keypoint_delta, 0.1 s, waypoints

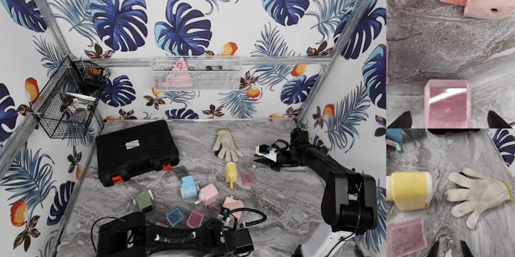R 279 749 508, -74 57 36, 21 -32 92, 21. L 88 827 199, 11 94 32, 95 0 -32, 76. Camera 872, 0 74 67, 100 0 0

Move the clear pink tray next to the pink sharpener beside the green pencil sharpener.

R500501500500498503498501495 L502516506500502496492498502
